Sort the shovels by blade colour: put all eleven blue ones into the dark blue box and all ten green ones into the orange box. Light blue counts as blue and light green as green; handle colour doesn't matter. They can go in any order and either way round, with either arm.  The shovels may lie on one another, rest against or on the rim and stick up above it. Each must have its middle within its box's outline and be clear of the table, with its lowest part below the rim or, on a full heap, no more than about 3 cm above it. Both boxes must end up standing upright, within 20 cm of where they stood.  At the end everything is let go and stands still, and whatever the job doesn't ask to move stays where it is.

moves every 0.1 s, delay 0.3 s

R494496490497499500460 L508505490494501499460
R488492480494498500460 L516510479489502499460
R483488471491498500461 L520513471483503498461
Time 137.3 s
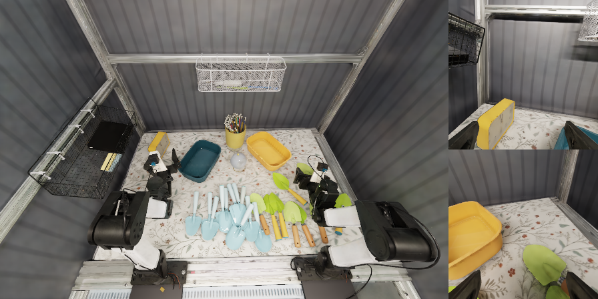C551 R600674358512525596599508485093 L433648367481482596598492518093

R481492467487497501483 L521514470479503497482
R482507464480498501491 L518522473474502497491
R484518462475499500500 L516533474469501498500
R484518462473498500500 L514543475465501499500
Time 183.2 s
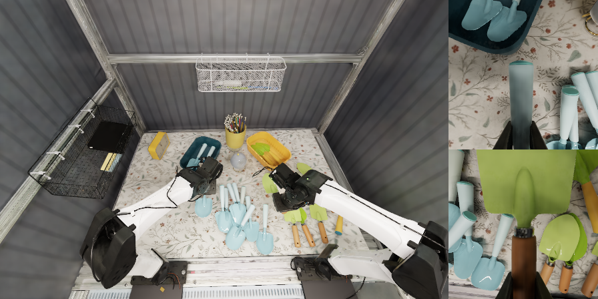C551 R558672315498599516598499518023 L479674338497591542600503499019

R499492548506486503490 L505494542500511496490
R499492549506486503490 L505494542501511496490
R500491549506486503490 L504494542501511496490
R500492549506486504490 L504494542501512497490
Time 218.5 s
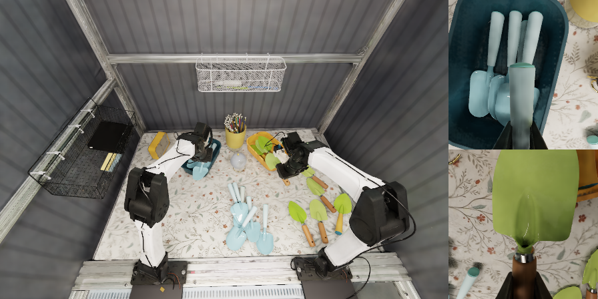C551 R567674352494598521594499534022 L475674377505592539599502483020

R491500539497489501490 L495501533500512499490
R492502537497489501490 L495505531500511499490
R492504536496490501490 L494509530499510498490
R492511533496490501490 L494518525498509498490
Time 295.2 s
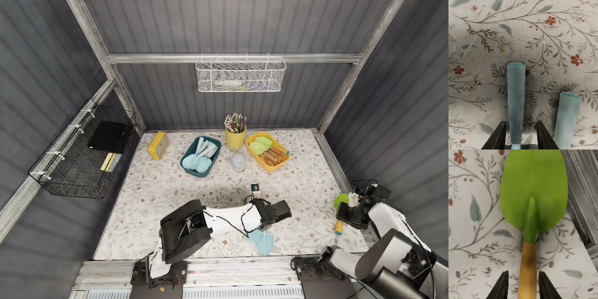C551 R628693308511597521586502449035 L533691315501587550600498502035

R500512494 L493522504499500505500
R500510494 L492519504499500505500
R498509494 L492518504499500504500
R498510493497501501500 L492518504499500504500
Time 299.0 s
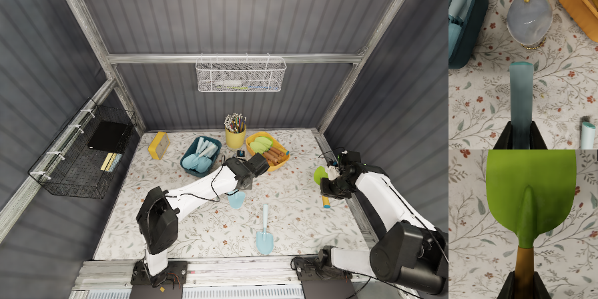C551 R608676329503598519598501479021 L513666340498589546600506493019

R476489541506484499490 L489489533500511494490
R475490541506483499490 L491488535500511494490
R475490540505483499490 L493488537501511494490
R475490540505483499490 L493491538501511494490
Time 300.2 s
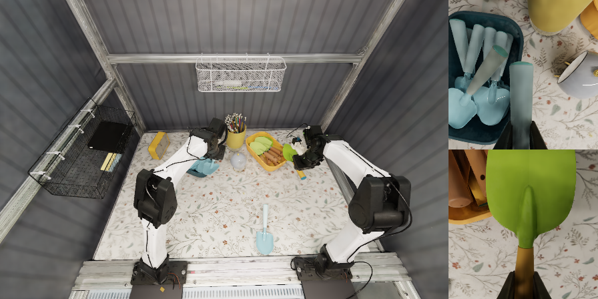C551 R587674362496597523598499521021 L489665375506591541597504477019

R468493530502484501490 L487497532499510496490
R468493530501485502490 L487500532499509496490
R469494529501486502490 L487503532499509496490
R470497529500487502490 L490515526498508496490
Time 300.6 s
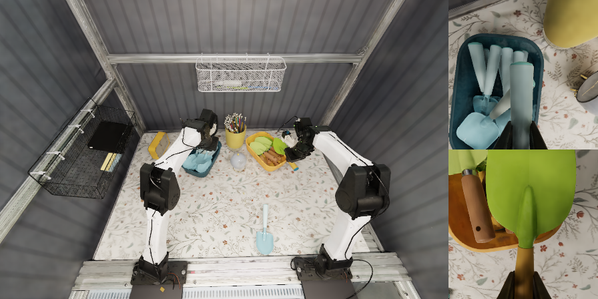C551 R579674373492597524594499534021 L482665387508591540596504472019

R471501526500488502490 L492523520498508496490
R477501516499490501490 L499520509497507496490
R482507509499492501490 L505518506499506495490
R486509505499494501490 L510514505502505494490
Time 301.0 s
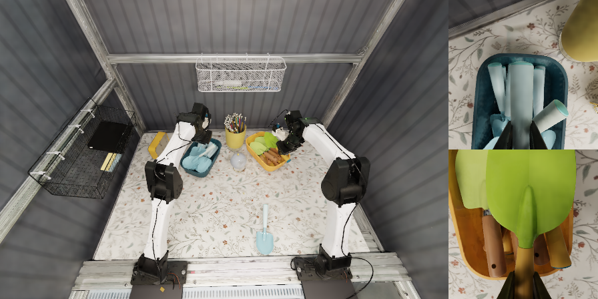C551 R572673384489596524590499544021 L474668398509591540595504468019

R487510507500495502490 L511514505503504494490
R486509510501496502490 L510507506504503494490
R487503509502496502490 L511488511508503493490
R488501508503496502490 L513489508507503493490
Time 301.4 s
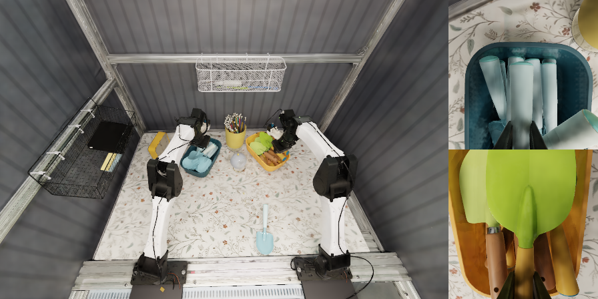C551 R568677387489597521588500548021 L472679397509594533594503465019

R490500506504496502490 L512492506506503493490
R491503506504496502490 L512494505505503493490
R492506504503496502490 L512497505504502494490
R493505504503497502490 L512500504503502494490
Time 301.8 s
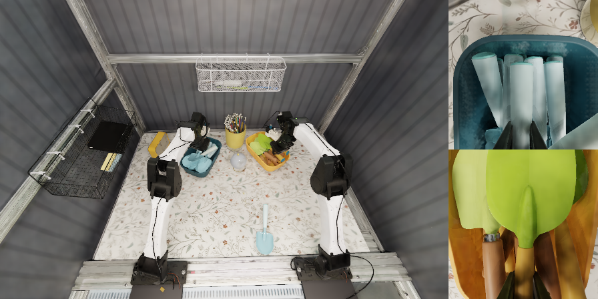C551 R567680388489597520587500549021 L471682398509594534593504465019

R493504503503497502490 L512502503502502494490
R494503501502497502490 L512502503502502494490
R494503499501497502490 L512501502502502494490
R494502499500497501490 L512501502502502494490
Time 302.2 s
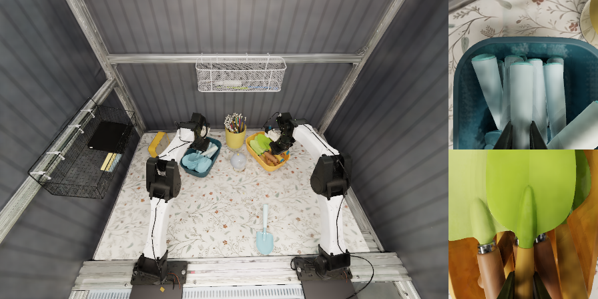C551 R567682389488597522587500549021 L471683399509593536593504464019

R494502499500497501490 L512501502501503494490
R494502498500497501490 L512501502501503494490
R494502498500497501490 L512501502501502494490
R494502498499497501490 L511501502501502495490
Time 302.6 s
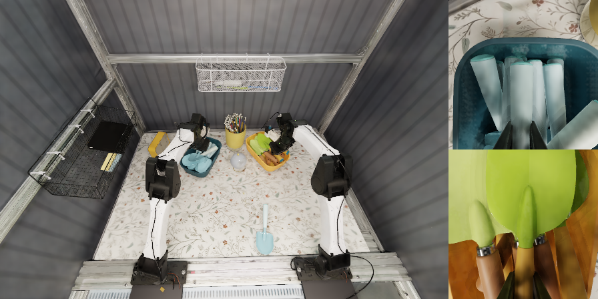C551 R567682390488596523587499549021 L471683399510592537593504465019

R495502498 L510501502501502495490
R495502498 L509501502501502496490
R495502498 L509501502501502496490
R495502498 L508501501500502496490
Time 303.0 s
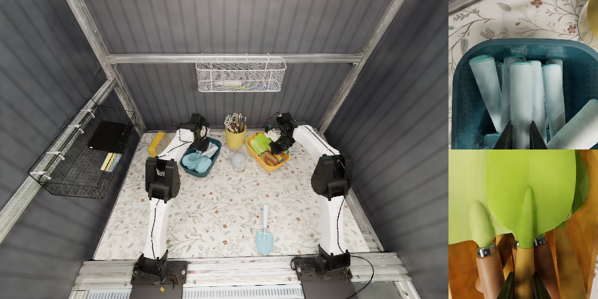C551 R567682390488596524587499550021 L472683399511592537593503464019

R496502498 L508501501500501497490
R496502498 L508501501500501497490
R497501499 L508501501500501497490
R499501500 L505501502
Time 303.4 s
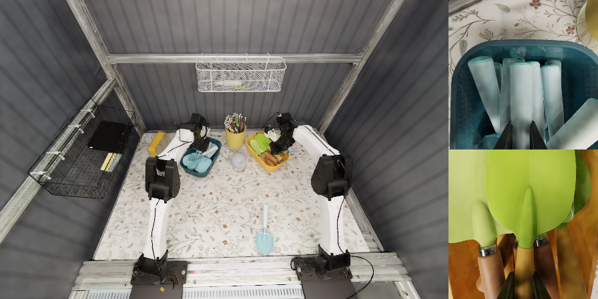C551 R567682390487596523586499551021 L472683399512592537593502464019

R501501501 L503501501
R505500502 L501502501
R507499503 L501502500
R507499503 L501502500
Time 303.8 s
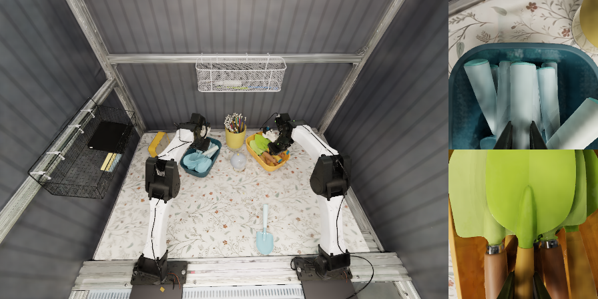C551 R564683389485596522585502553021 L473683399514592538593501463019

R506499503 L500501500
R504499502 L500501500
R503499502
R503499502
R502499502
R502499502
R502499502
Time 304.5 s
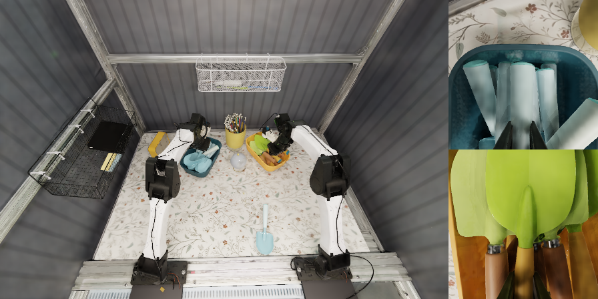C551 R564683389485597521585502553021 L473683400515591538593500464019

R502500502
R502500501
R501500501501501500514 L500501500500501500514
R501500501501501500513 L500501500500501500513
R501500501501501500511 L500501500500500500511
R501500498 L499496500
R500501497 L498495500
R499500497 L498495500
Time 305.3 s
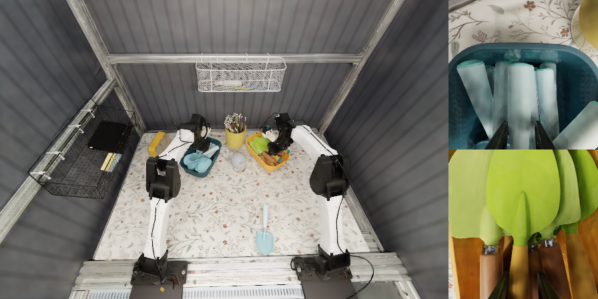C551 R564683390486596523585500553033 L474684400516592537593499463031

R499491497 L499478500
R499482497 L499460499
R500472496 L504449493
R500462497 L509450485
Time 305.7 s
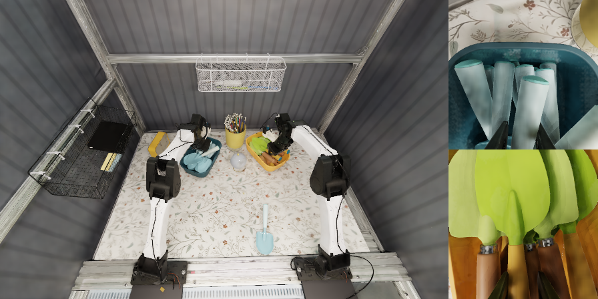C551 R565683390486596523585500552033 L474684399516592536593499463031

R502464493 L516470468497499502505
R503469486498502500500 L521476460497498502505
R506477479497503500500 L523475458500497502500
R507473477498504500500 L522472463504496501500
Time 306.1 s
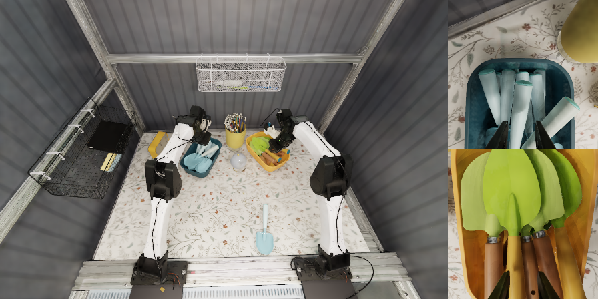C551 R565675390486596524586499552033 L476672399517591538593499463032

R508470476501505501518 L521475469506495500500
R509468476503505501518 L521480472507494500500
R509472476503506501510 L521482473507494500500
R509476480504506501500 L522483472507493500500
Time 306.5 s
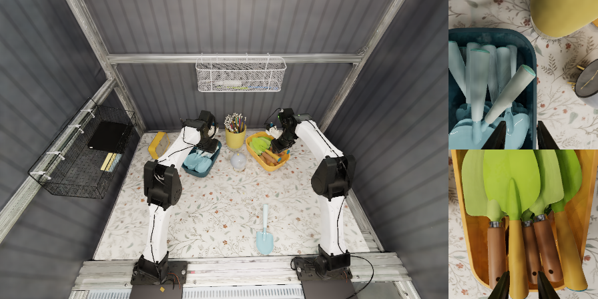C551 R567674385488598519587501549036 L485670384516594531592497462035

R509480482504507501500 L522482473507493500500
R509482482504507501500 L522481473507493499500
R509482482505507500500 L521482473507493499500
R508481482505507500500 L520483472507493499500
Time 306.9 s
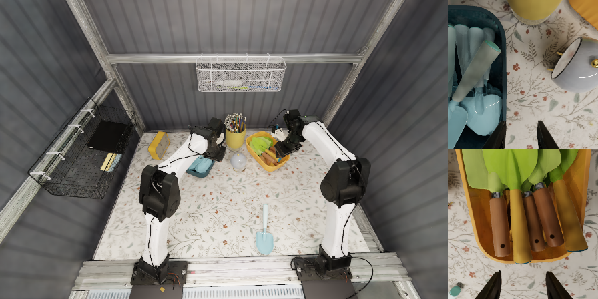C551 R571671376490598517590502544050 L494670372514594532593498464035

R508481482505508501500 L520483471506492500500
R509481483505508501500 L520484471506492500500
R509483482504508501500 L520485470506492500500
R509483482504508500500 L518487469505492500500
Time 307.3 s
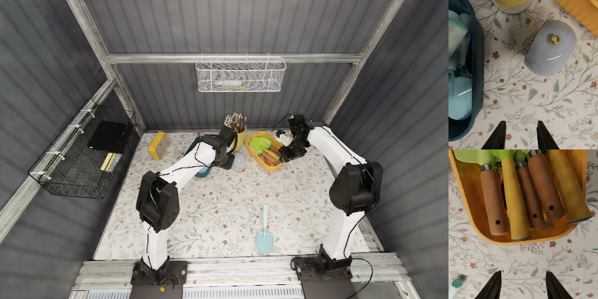C551 R575670369492598516593501537050 L503669361513593533594499466035

R509484481504508500500 L518487470505492500500
R509484481504508500500 L517487470505492499500
R510484481504508501500 L516489468505492500500
R510485481504508501500 L514491467505491500500
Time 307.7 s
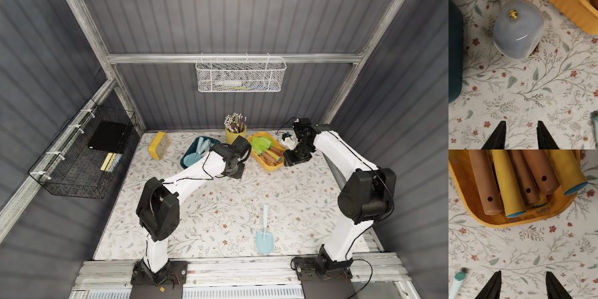C551 R578670362494599516596501529050 L512669350512593534595500468035

R510486481503508501500 L514492468505491500500
R509486480503508500500 L513494468504491500500
R509486480503507500500 L513495469504492501500
R509487478503507500500 L513497469504492501500
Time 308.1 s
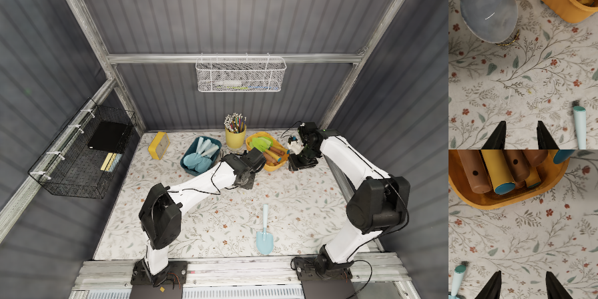C551 R582669355496599515598501521050 L521669338511593535596499471035

R510487479503507500500 L513499469504492501500
R510487479502507500500 L513502469504492502500
R510487479502506500500 L514504470504492502500
R510488477502505500500 L515507470503492503500
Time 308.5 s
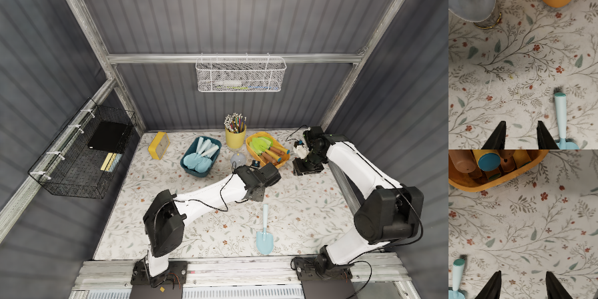C551 R586668348497599515599501513050 L529669326511592536596499473035

R510489475501505500500 L516506472503492502500
R510489475501504500500 L517503473504493502500
R506490483 L509499485504494501500
R505492484 L508501488505494502500
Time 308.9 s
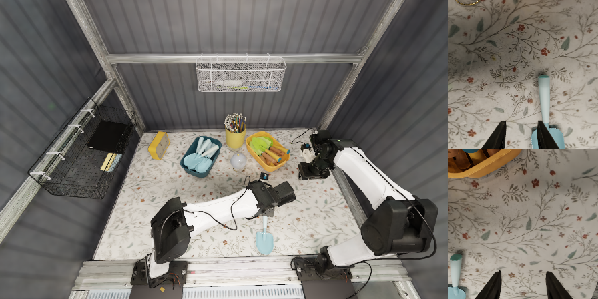C551 R590667342499599516600500507050 L536672313510593536597499476035

R504492485 L506503490505494502500
R505492484501500501500 L507505490505495502500
R503491488 L504504493504496502500
R501491489 L502504498504497502500
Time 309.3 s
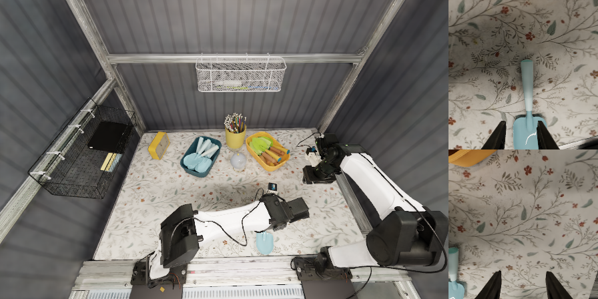C551 R592666337499599515600500503050 L542674304510593537598498479035

R500492489502497500500 L500504505504497501500
R500492489502497500500 L499506507505497502500
R500492490502497500500 L499507508505498501500
R500492492502497501500 L499509507505498502500
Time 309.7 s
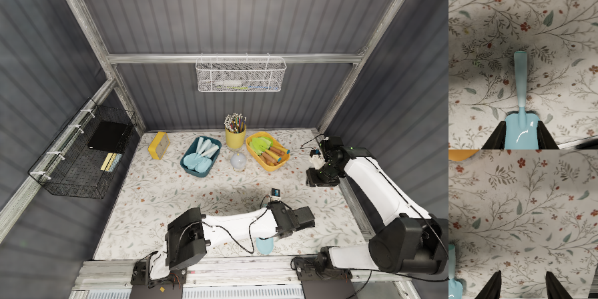C551 R595666334500599515600500500050 L545677300508593537598499480035

R500493492 L498510507504498502500
R500493492 L497511507504498503500
R499493492501497500500 L496510507504498503500
R498492494501497500500 L495507506504498503500
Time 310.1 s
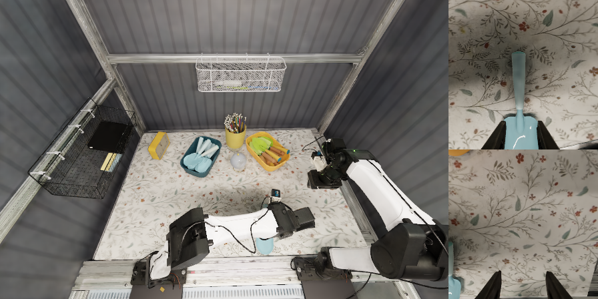C551 R595666332500599516600500500050 L546679301509592537598498481035

R497493495501497500500 L494504506504499503500
R497493496502497501500 L494503506504499503500
R497493496502497501500 L493502506504499503500
R497493496502497501500 L493502506504499503500
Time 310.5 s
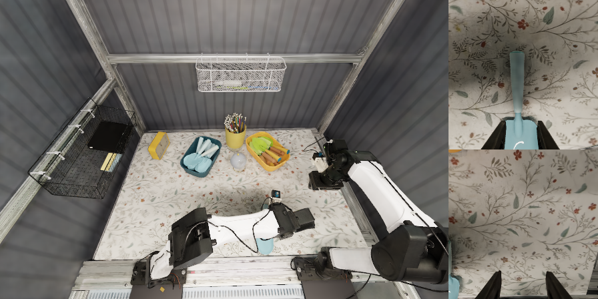C551 R596666331500599515600500500050 L547681301508592537598498481035

R498493497 L494502505504499503500
R498496498 L496500504503499502500
R498498500 L498500502
R498499501 L498500501
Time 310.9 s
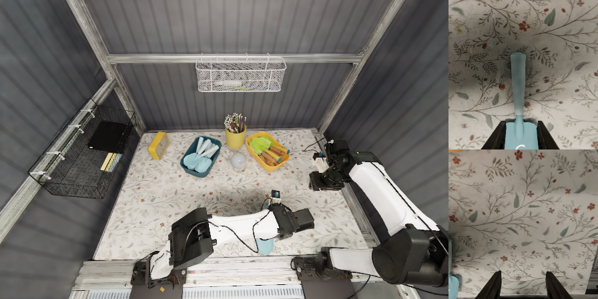C551 R596665330500599517600499501050 L546682302508592539598500482035

R499499501
R499499502
R500499502
hold
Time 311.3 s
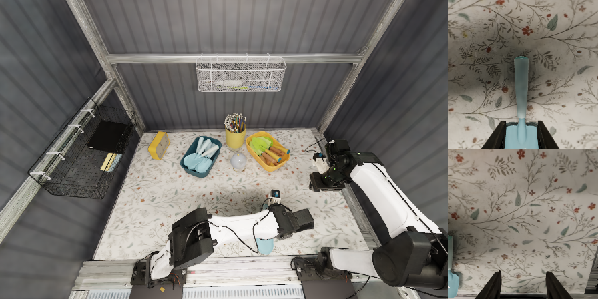C551 R596664329500599517600500503050 L546682303507591541598501482035

R500499502
hold
hold
hold
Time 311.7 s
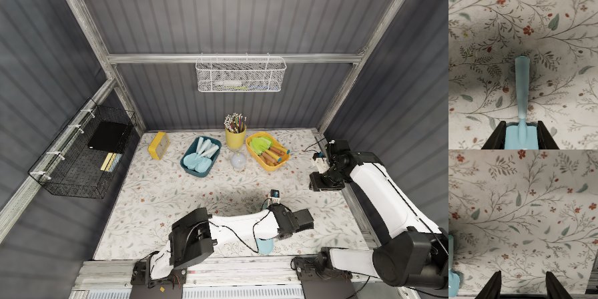C551 R596664329499599517600500503050 L545682303506591541599501483035

hold
L502512505501500499500
L503522509502501499500
L504523510
L506522510503501498500
L508516512503501497500
L507513512503500497500
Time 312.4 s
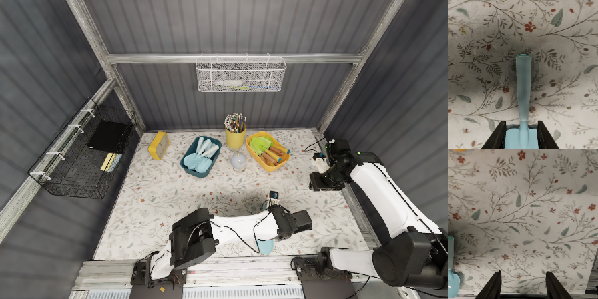C551 R596664329499599517600500503050 L545686303505591541598502483035

L506512511503501497500
L504509510503501498500
L503507508
L504506509
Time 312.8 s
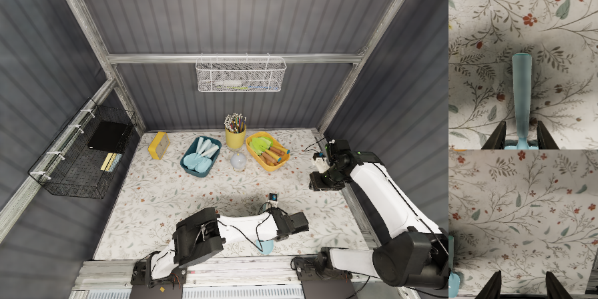C551 R596664329499599517600500503050 L545692304505591542598502482035

L504507508
L503508508
L502509508
L501506507
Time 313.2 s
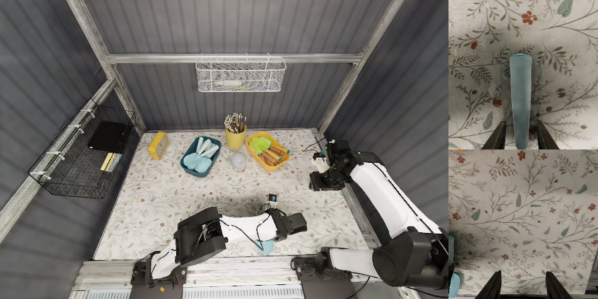C551 R596664329499599517600500503050 L546695305506590543598502482035

L501503507
L502500506
L502499506
L501500506
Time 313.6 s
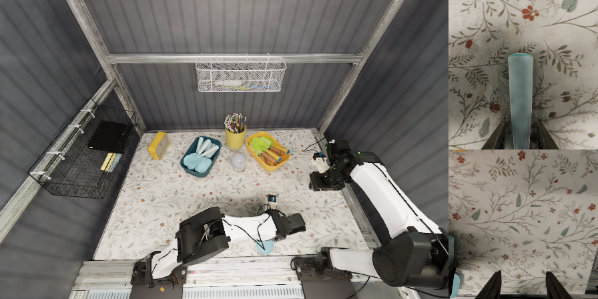C551 R596664329499599517600500503050 L546698305506590543598502482035

L501500505
L500500503
hold
hold
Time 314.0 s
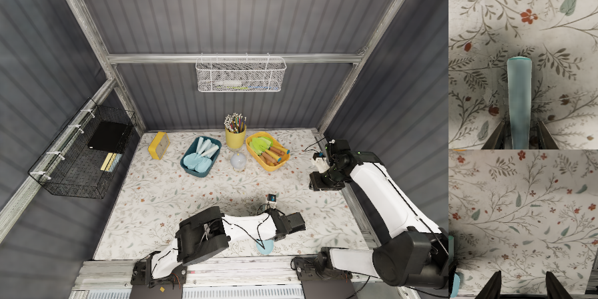C551 R596664329499599517600500503050 L546698306507590544598502482035

hold
L500500499499500500464
L500500500500500500464
L500500499499500500481
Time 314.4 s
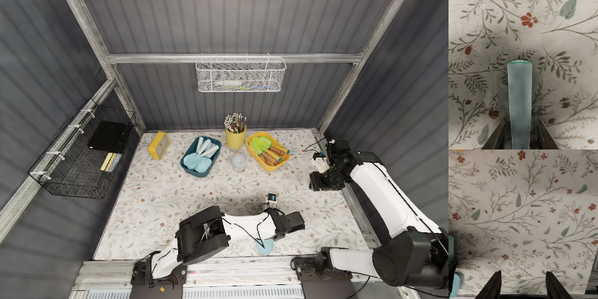C551 R596664329499599517600500503050 L546698307507590544598502481035

L500500499499500500481
L500500500500500500481
L500486500
L501473500
L501452500
L503433501
L500421504500501497490
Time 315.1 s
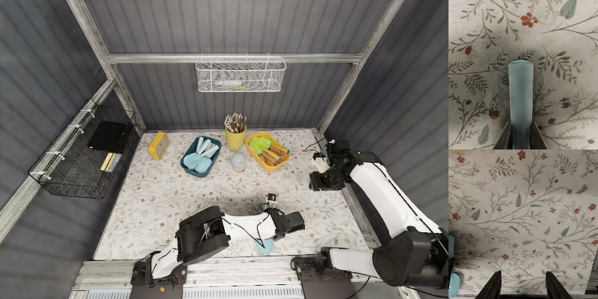C551 R596664329499599517600500503050 L546697307506590544598502481019

L493415507500501497490
L480424519499502498490
L468437530
L463458534498503500490
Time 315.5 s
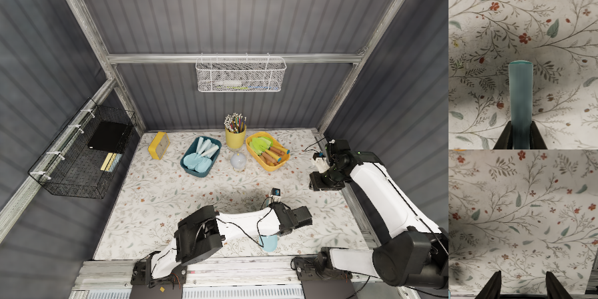C551 R596664329499599517600500503050 L548684308506590544598502481019

L466471533498505500490
L473479526498506499490
L477484524498507498490
L479484526499507496490
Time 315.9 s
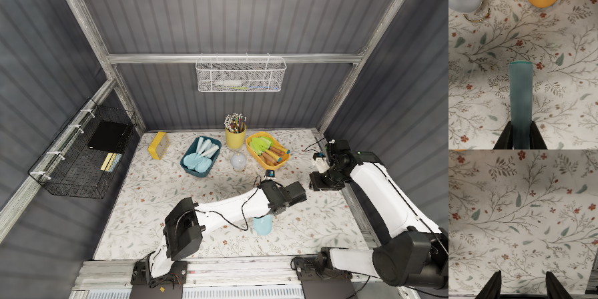C551 R596664329499599517600500503050 L541669318505589545598503483019

L481483527499507495490
L482480530500507494490
L483479531501507493490
L484480529501507493490
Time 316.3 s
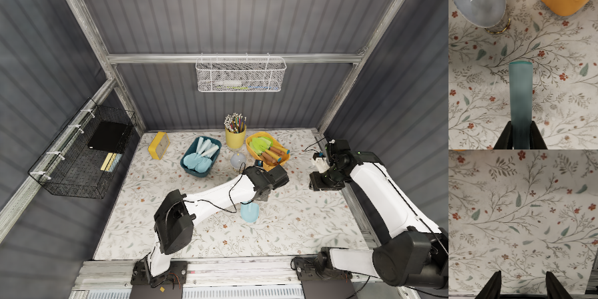C551 R596664329499599517600500503050 L528669330502591542598507480019

L483481529501507493490
L484480530501507493490
L485480529502507493490
L484479530502507494490
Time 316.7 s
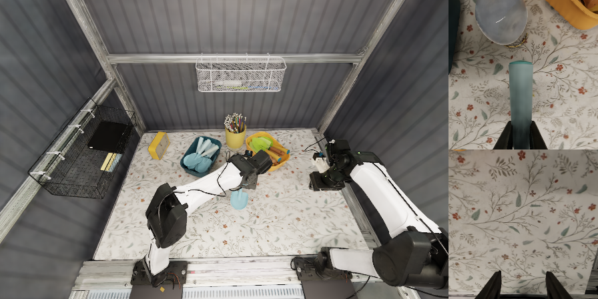C551 R596664329499599517600500503050 L520668341503592540597506478019

L485478532502507493490
L487477532503507493490
L488478535503507493490
L488483536502508494490
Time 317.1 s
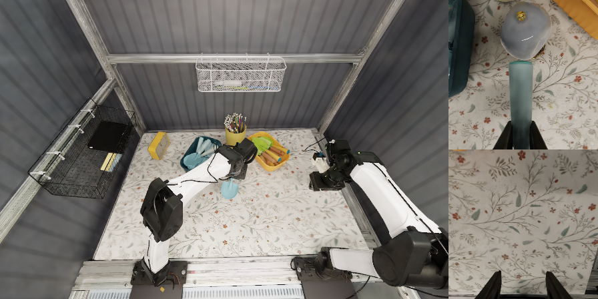C551 R596664329499599517600500503050 L510668351504592538597506476019

L489487535501508495490
L487490534501507496490
L485490533500507496490
L486488531501507496490
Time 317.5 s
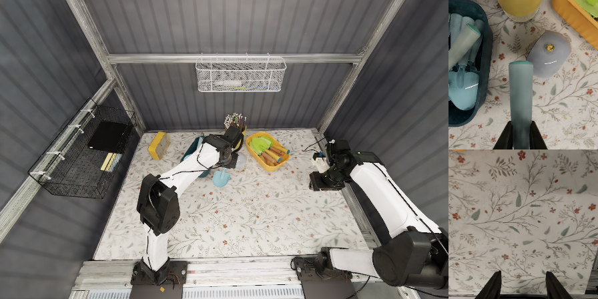C551 R596664329499599517600500503050 L502664363508592539596503474019

L485487533501507496490
L484488532501507496490
L486489531500507496490
L485491531500507496490
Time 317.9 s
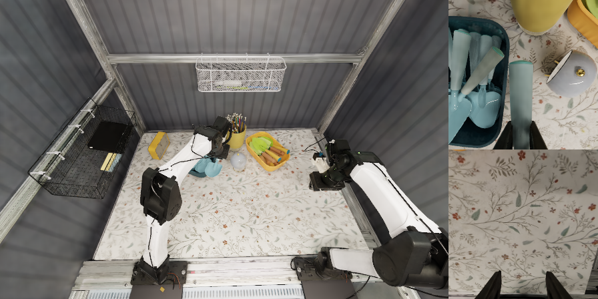C551 R596664329499599517600500503050 L494664375508592539596503472019

L484491531500507496490
L485492529500507496490
L485500527501506496490
L486510523502506496490
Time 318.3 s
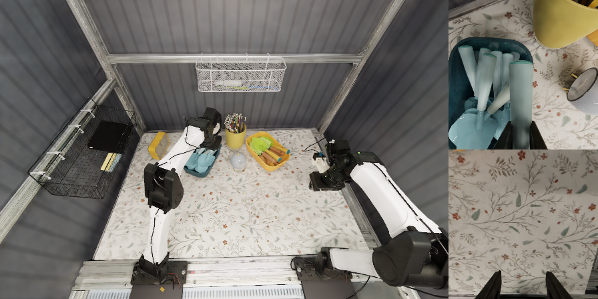C551 R596664329499599517600500503050 L486664387509592539595503469019

L489515519501506496490
L497519515501506496490
L505520512502505496490
L510517508502504496490
